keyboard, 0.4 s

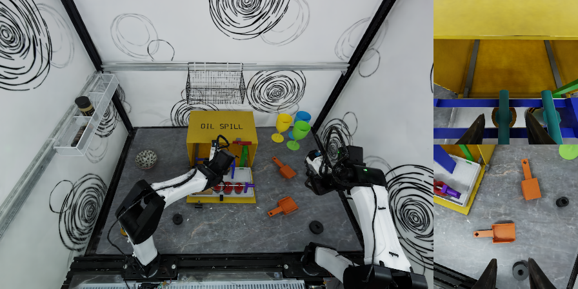R 373 671 367, -17 89 43, 93 0 36, 36. L 4 742 512, 1 62 78, 100 -1 0, 46. Camera 901, 1 77 64, 100 -1 0

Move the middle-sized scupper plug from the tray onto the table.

L> a2 f7 w5 k1 x1
